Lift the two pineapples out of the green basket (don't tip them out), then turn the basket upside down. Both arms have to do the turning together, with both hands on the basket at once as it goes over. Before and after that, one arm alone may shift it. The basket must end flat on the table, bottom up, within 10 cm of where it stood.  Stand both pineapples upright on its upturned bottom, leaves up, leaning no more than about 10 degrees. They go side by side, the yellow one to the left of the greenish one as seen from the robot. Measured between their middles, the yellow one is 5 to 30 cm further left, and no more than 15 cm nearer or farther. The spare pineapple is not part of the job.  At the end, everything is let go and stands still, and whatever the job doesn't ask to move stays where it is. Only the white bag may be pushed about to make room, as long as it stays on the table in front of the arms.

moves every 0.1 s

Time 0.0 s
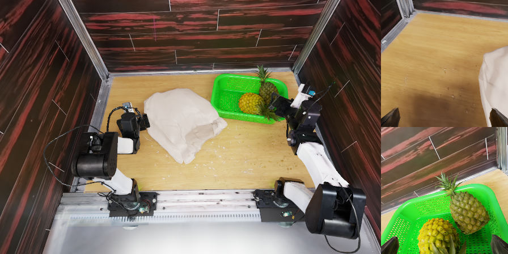C558 R592666387497522597591540494090 L425704390480544587597498524091

R499496511495500497500
R498493523491499494500
R497491544484499488495
R494492557479498484495
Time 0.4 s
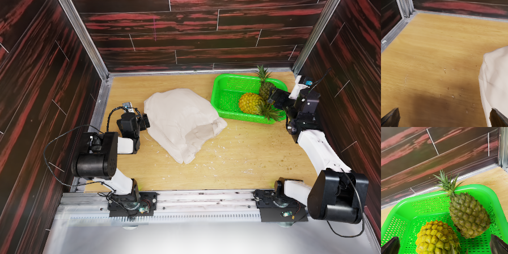C558 R591664396496532595593535492087 L425704390480544587597498524091

R492506564475498480494
R492521564472498478500
R494532562471499476500
R496534560472500475500
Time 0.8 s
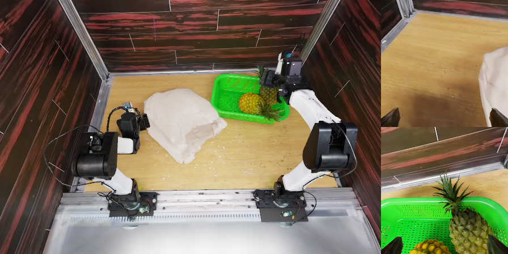C558 R586668421501555584598514490082 L425704390480544587597498524091

R499531554474500474495
R501529548476499474495
R504528534480499478495
R507529523483500481500
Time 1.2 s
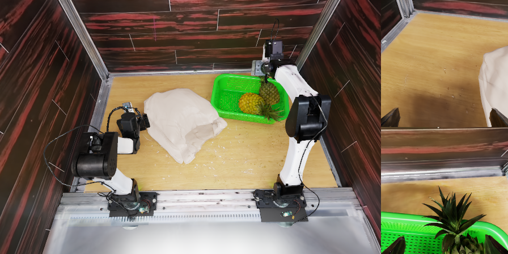C558 R584675439512568572599491491076 L425704390480544587597498524091

R507523506487500487500
R506513500492500491500
R503505496495500495500
R502500499498500496500
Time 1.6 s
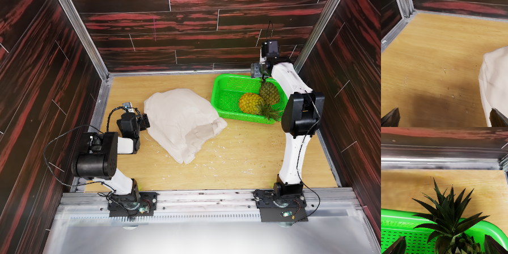C558 R586680440517573566598483493076 L425704390480544587597498524091

R501498501499500497500
R500498502
R500499502
R499503501
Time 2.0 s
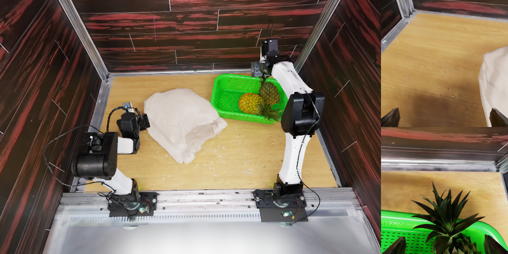C558 R586679440519573566598481493076 L425704390480544587597498524091

R500505500
R500504500
hold
hold
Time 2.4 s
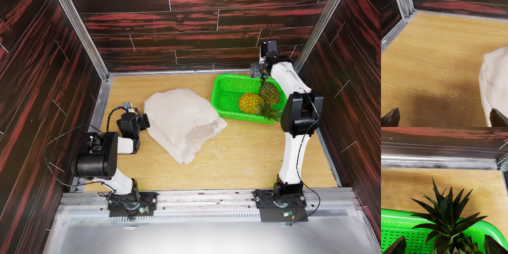C558 R586680440519574565598481493076 L425704390480544587597498524091

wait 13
R502508509502499501500
R505517518503498501500
R507527527503498501500
R507536531
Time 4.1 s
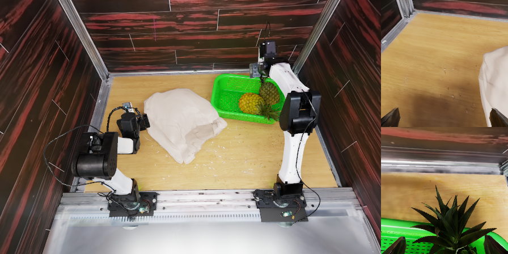C558 R586684444518572567598481494076 L425704390480544587597498524091

R510535530
R511527528
R508513519503499501460
R506503512503499501460
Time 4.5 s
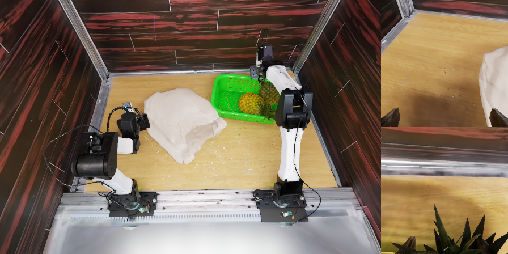C558 R588693451518573566598481494047 L425704390480544587597498524091

R504500506502499501460
R504500504501499501463
R503501504501500501473
R502503503501500503489
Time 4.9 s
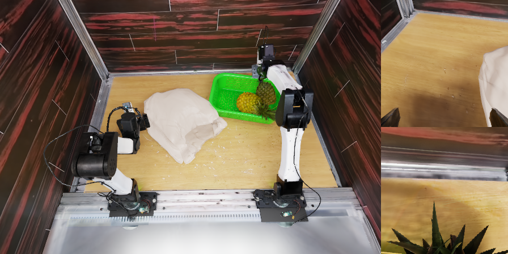C558 R589692452519572567598479495009 L425704390480544587597498524091

R500504502500500503491
R500504502500500503491
R499504502500500503492
R499491501
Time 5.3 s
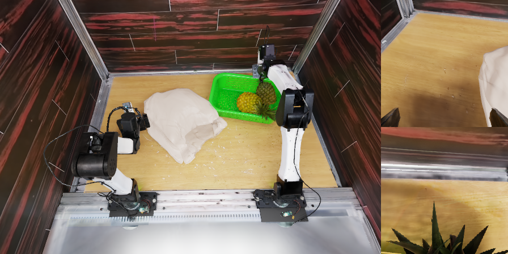C558 R589692452518572567598481495009 L425704390480544587597498524091

R499478501
R499465500
R501453496
R502463493499501497492
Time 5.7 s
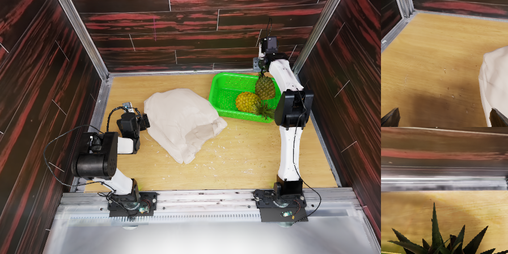C558 R587682456514569571599485494009 L425704390480544587597498524091

R503482489496501497492
R504502486493501496492
R504505487493500496492
R504500491496500496492
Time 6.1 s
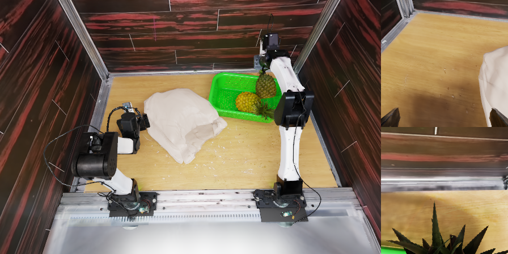C558 R587680455514571569599486494009 L425704390480544587597498524091

R504497492497500496492
R504496494498500496492
R504495495499500496492
R503494496500500497492
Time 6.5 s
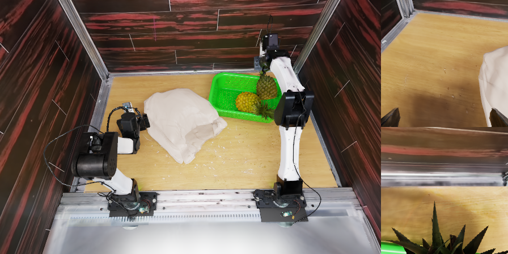C558 R588682453516573567598483495009 L425704390480544587597498524091

R502493498
R501493499
R500493499
R500493499
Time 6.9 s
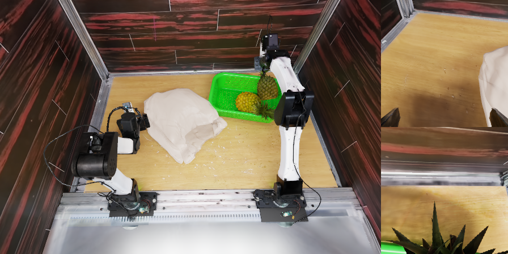C558 R589682453517573566598482495009 L425704390480544587597498524091

R499493499
R499492500
R499491500
R500492501
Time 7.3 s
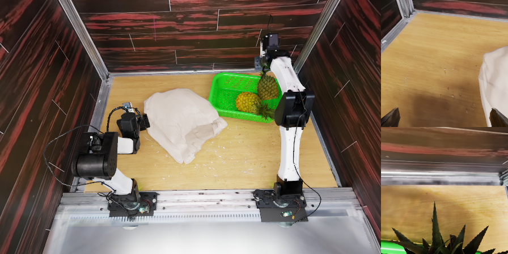C558 R589681452517573567598482495009 L425704390480544587597498524091

R500495501
hold
R500501502
R499502502
R500501502
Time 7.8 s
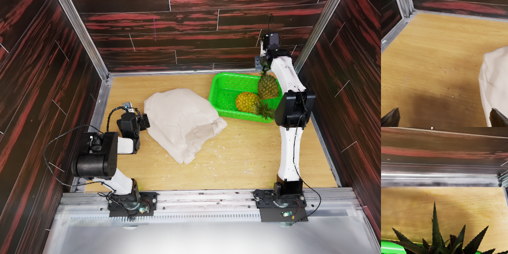C558 R589679453517572567598482495009 L425704390480544587597498524091

R500502501
R500502501
R499502501
R499502500
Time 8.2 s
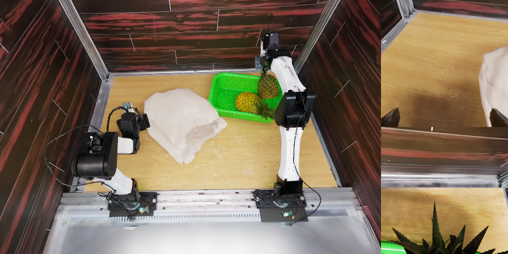C558 R589679453517572568598482495009 L425704390480544587597498524091

R500503500
R501490501501500500492
R502477501503500499492
R506453504511500498492
R510438506517501497492
R520427509525501496492
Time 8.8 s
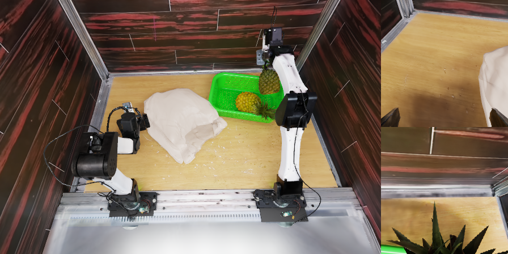C558 R589669454517565574598482493009 L425704390480544587597498524091

R529413514533501494492
R544413523539500492492
R552417533544498490492
R552446543544497490492
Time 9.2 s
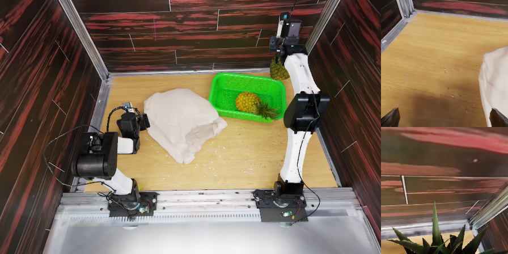C558 R603647460522534591597480484009 L425704390480544587597498524091

R548473549542495490492
R535511546537494498492
R524549541531493505492
R512573523521493512492
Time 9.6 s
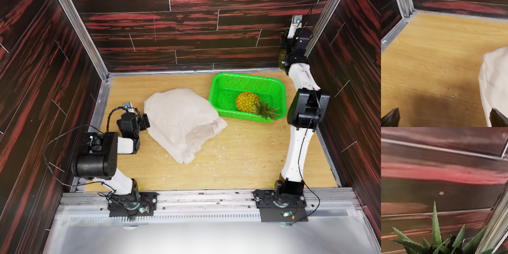C558 R617651472522504597596485478009 L425704390480544587597498524091

R505572509516493517492
R500548500513495514492
R499525499514496510492
R500513500512497505492
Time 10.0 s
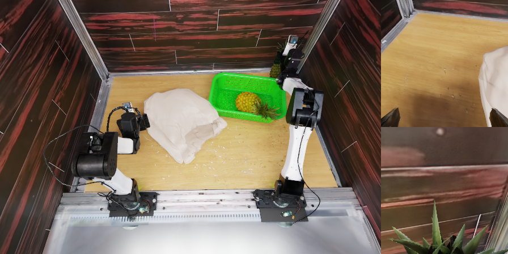C558 R618669472520499598598499480009 L425704390480544587597498524091

R500516501509497503492
R501524502505498502492
R502529503
R502527503
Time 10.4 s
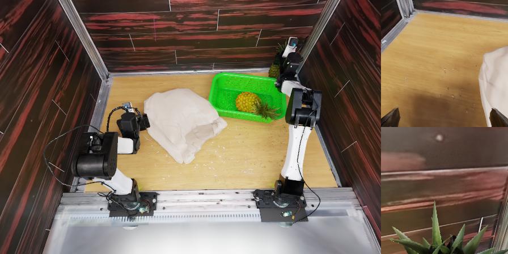C558 R617670472519493598598501481009 L425704390480544587597498524091

R502523502
R502519502499498501540
R502518502499498501540
R501519502499498501540
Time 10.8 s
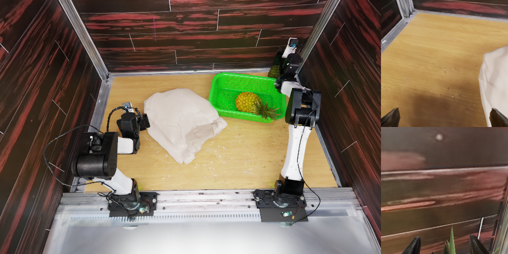C558 R617670472519492598598501481050 L425704390480544587597498524091

R502521502498498501540
R501522502497499501536
R501523502496499501517
R500517501497500501500
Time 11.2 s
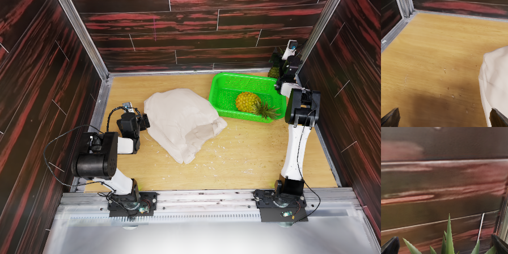C558 R618674473518493598598502482089 L425704390480544587597498524091

R499508500
hold
hold
hold
hold
hold
hold
hold
R499498500
R499498500
R499498500
R499498500
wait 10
R498493487
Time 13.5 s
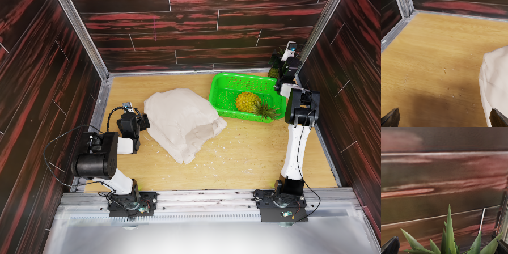C558 R618676473518494598598502482089 L425704390480544587597498524091

R496487474
R490474457493497498500
R485448447491494495500
R478437444484490492500
